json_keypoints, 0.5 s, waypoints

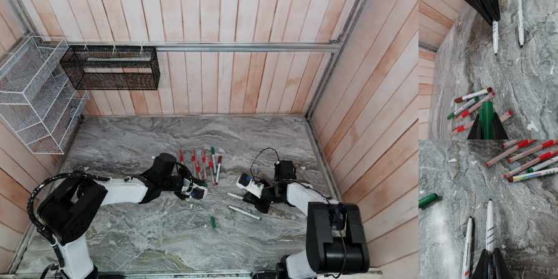R 272 -207 49, 26 63 -74, 92 -40 -2, 9. L 323 -41 73, 25 -82 -52, -69 22 -69, 13. Camera -129 -61 878, 64 -1 -77, -2 -100 0
{"right": {"points": [240.8, -282.4, 137.5, 258.9, -201.7, 49.5, 285.1, -213.1, 49.0]}, "left": {"points": [292.4, 56.8, 135.1, 311.6, -37.3, 61.4, 334.1, -44.6, 83.8]}}

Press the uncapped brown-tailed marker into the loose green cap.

{"right": {"points": [255.0, -248.1, 163.9, 273.2, -165.8, 78.0, 291.9, -172.8, 77.6]}, "left": {"points": [292.5, 56.8, 135.2, 315.9, -38.7, 65.7, 329.8, -43.2, 79.4]}}
